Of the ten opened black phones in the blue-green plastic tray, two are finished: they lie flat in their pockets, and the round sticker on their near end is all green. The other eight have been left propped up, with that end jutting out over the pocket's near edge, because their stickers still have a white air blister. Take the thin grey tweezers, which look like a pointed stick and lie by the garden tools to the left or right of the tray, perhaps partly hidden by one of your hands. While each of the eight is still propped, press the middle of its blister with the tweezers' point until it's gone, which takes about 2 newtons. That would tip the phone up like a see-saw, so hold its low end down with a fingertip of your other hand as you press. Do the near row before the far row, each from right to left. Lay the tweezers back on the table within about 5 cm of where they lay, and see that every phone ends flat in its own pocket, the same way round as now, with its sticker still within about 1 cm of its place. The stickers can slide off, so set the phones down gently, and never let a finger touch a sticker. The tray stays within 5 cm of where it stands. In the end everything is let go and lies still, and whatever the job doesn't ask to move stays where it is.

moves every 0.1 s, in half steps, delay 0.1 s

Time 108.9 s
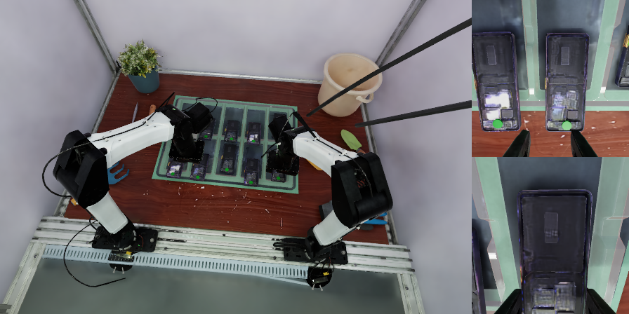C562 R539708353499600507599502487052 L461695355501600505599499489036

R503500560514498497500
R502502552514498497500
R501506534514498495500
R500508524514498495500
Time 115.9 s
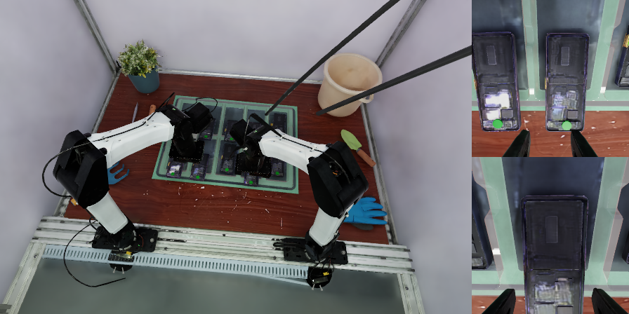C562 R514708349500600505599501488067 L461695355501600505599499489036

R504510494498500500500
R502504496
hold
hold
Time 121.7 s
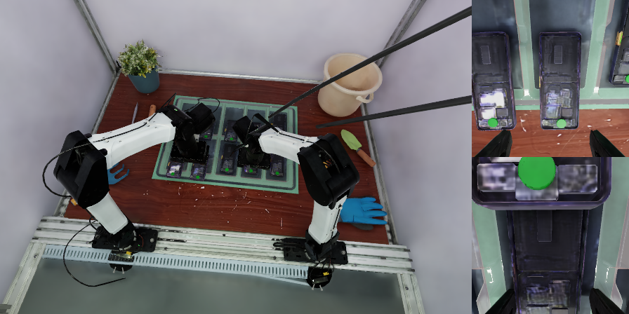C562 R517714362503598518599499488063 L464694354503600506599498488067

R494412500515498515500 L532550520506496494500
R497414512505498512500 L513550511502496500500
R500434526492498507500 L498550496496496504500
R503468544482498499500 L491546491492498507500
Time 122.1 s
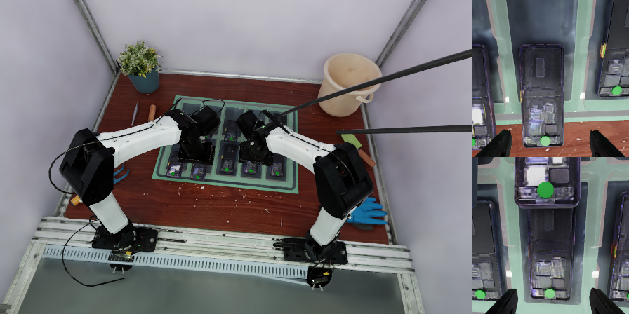C562 R516702362498597524599505488063 L468698356506599509599495488067

R512494551476498496500 L487540489493498509500
R518512547473498494500 L487536489491498509500
R516510545475496494500 L485532487491498509500
R512504545480496496500 L485530487493498509500
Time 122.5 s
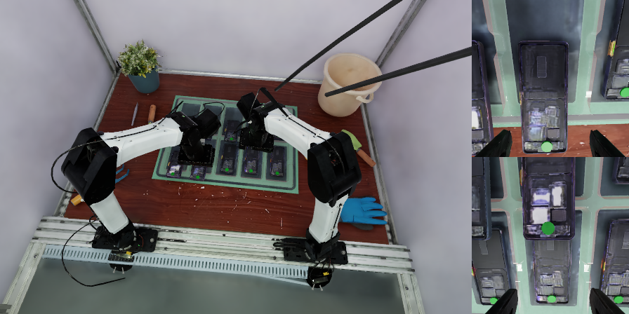C562 R518698371500599516599502487063 L468701356505600508599496489067

R508500550484496497500 L487528489493498509500
R506504552486496499500 L487526491492498507500
R506506554488496499500 L489524493494498506500
R502514554492496501500 L489524491494498506500
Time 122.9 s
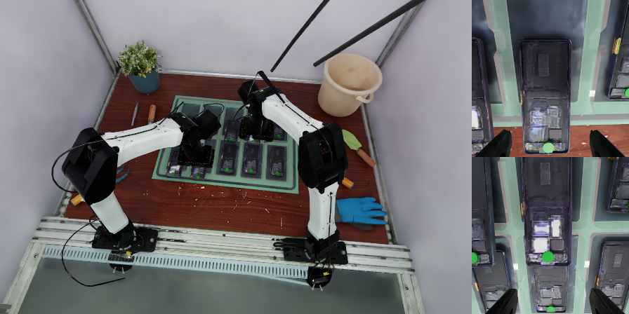C562 R518697380502599511599499487063 L467702355504600507599497489067

R500520552494496502500 L489524491494500506500
R496526552498496504500 L491520493494500506500
R492528557505498508500 L496512498
R492532547505498508500 L498504500
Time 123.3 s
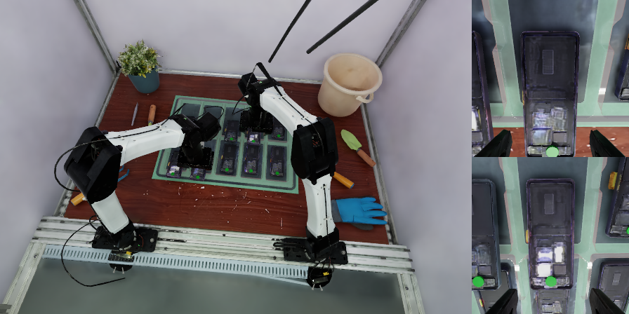C562 R518698387503599510599498488063 L466704354501600505599499489067

R491534539507498508500
R494530527502498506500
R499530512498498504500
R502530506494498502500
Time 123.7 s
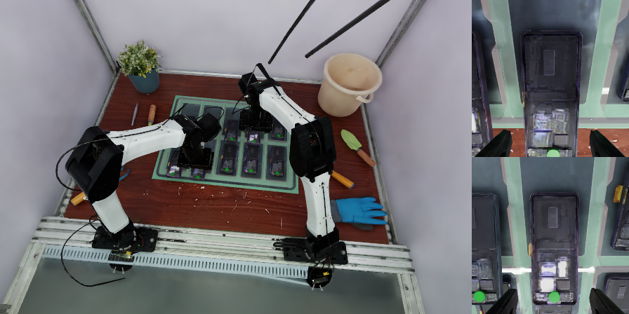C562 R518700390502599512599499488063 L466705354501600504599500489067

R502528506
R501524510
R501524510
R501524510
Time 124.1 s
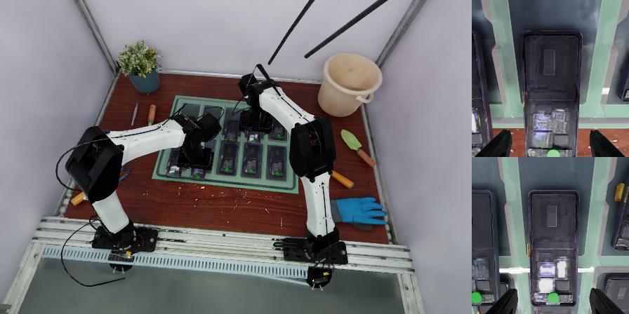C562 R518701389502599511599499489063 L466705354501600504599500489067

R499518510
R497508510
R495496510
R495492508
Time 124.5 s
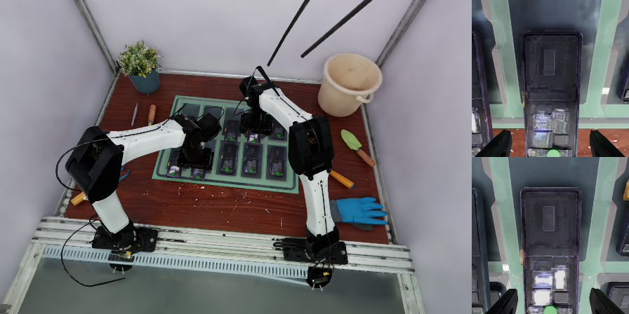C562 R519705390502600508599499489063 L466705354501600504599500489067

R496492506
R500496502
R500496502
hold
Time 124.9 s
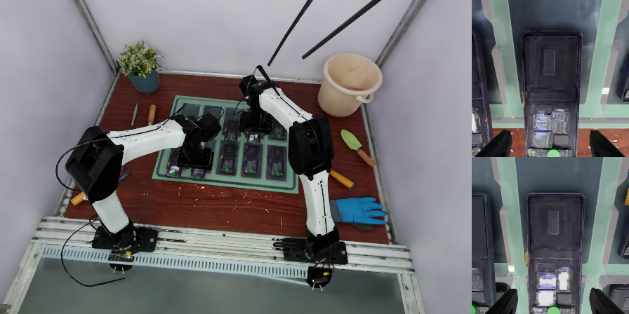C562 R518704391501600509599500489063 L466705354501600504599500489067

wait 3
L500506502
L500514502
L504520504502500498500
L506528504502500498500
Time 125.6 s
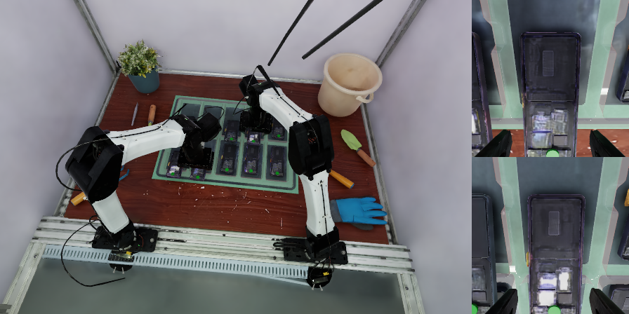C562 R518704391501600510599500489063 L467705354501600505599499489067

L502532500
L498534498
L493528492
L489524489494500504500
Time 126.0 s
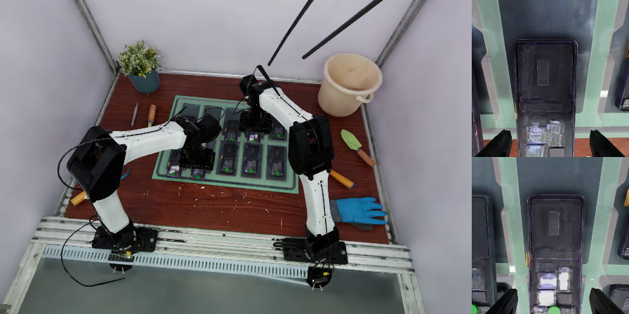C562 R518704391501600510599500489063 L467707355503600507599498489067

L489518489494500504500
L491514491496500504500
L493514490
L493514490
L491514493
L491514493
L491514493
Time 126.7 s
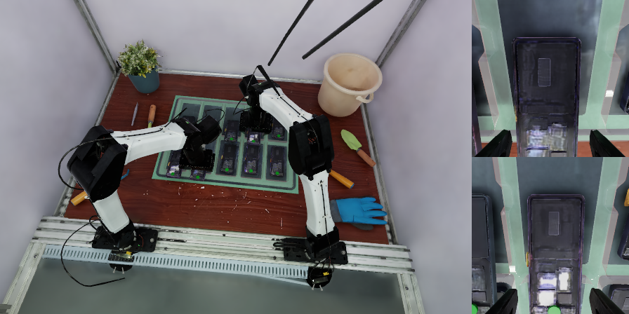C562 R518704391501600510599500489063 L467708355502600506599498489067

L496510494
L498504498
hold
hold
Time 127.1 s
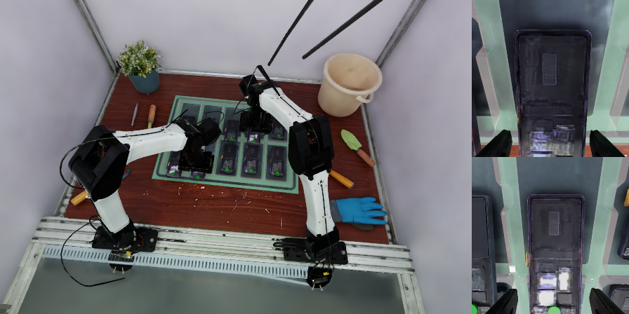C562 R518704391501600510599500489063 L466710354501600505599500489067

hold
L500500500500500500495
L500500500500500500495
L500500500500500500494
L500500500500500500494
L500500500500500500494
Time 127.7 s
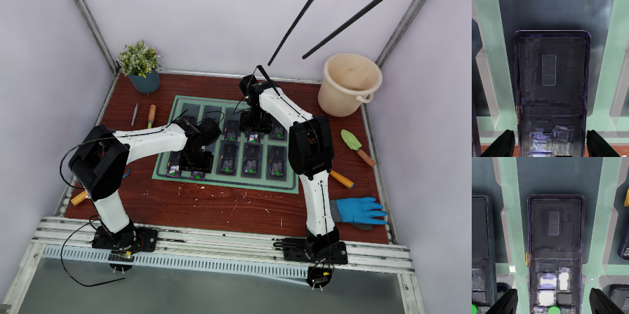C562 R518704391501600510599500489063 L466710354501600505599500489060

L500500500500500500494
L500500500500500500494
L500500500500500500494
L500500500500500500494
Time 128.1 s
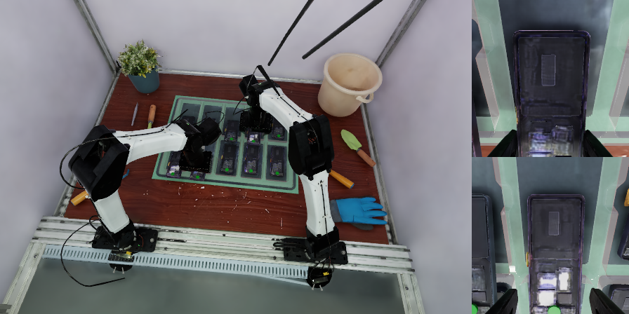C562 R518704391501600510599500489063 L466710354501600505599500489053

L500500500498500500494
L500500500498500500495
L500498500500500500507
hold
